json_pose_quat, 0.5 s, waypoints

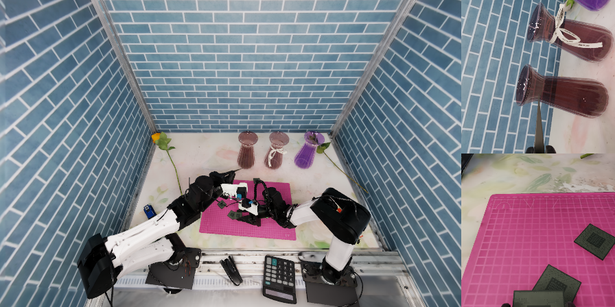R 187 55 44, -5 90 -44, 100 4 -2, 35. L 269 99 254, 84 -51 -20, -34 -20 -92, 6. Camera -149 59 887, 63 7 -77, 10 -99 0
{"right": {"position": [0.187, 0.055, 0.044], "rotation": [0.388, -0.591, -0.609, -0.359], "gripper": 0.035}, "left": {"position": [0.269, 0.099, 0.254], "rotation": [0.208, -0.490, 0.599, -0.598], "gripper": 0.006}}

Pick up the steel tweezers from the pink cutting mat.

{"right": {"position": [0.155, 0.134, 0.036], "rotation": [0.377, -0.599, -0.589, -0.390], "gripper": 0.000}, "left": {"position": [0.272, 0.105, 0.256], "rotation": [0.214, -0.498, 0.589, -0.600], "gripper": 0.000}}
